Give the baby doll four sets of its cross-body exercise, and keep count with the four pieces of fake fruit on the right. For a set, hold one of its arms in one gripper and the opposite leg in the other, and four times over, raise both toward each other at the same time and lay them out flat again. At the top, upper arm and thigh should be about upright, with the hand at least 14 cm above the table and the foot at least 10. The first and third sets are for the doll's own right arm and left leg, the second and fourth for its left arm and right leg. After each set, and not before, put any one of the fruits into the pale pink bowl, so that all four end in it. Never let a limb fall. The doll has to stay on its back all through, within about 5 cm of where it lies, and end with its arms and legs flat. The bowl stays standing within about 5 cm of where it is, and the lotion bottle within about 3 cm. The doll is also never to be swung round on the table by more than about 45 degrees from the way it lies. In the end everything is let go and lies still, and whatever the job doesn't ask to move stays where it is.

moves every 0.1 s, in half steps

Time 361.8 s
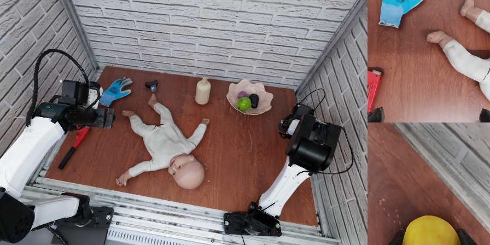C556 R633706381549576544567500426047 L424660363508583555599500487089

R500500500499500498494
R500498500500500500494
R500498500500500500504
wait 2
R498478495
R493458490
R480434494498490501500
R470416502499480498500
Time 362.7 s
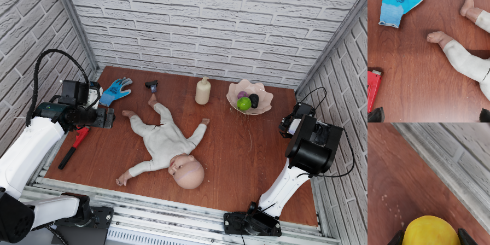C556 R632702379548576543568499426048 L424660363508583555599500487089

R450420511497464499500
R433434517496454502500
R417452520495446502500
R405462518495442502500
R403470517495440502500
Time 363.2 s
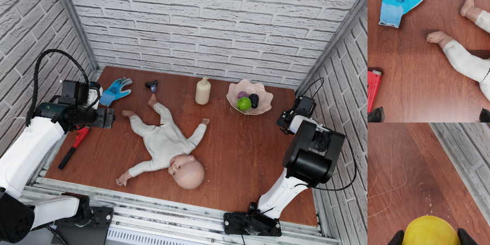C556 R622692382536577552584497445048 L424660363508583555599500487089

R402476515493440503500
R404478521493440503500
R407476526494440505500
R412468539495440504500
R420456551499440503500
